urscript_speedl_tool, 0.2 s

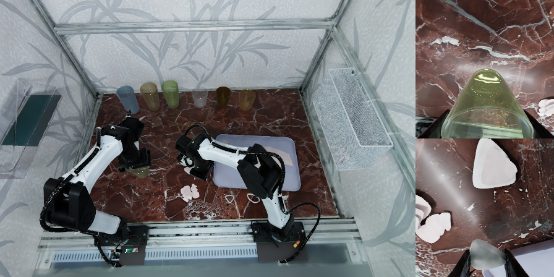R -25 918 364, 5 100 -4, 48 1 88, 37. L -285 841 367, 0 100 -1, 97 0 23, 72. Camera 963, -1 86 51, 100 1 0

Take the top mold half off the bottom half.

speedl(in_tool([0.007, 0.000, 0.067, 0.02, 0.02, 0.01]), a=5) # right
rq_move(191) # right
speedl(in_tool([0.000, 0.000, 0.000, 0.00, 0.00, 0.00]), a=5) # left
rq_move(116) # left
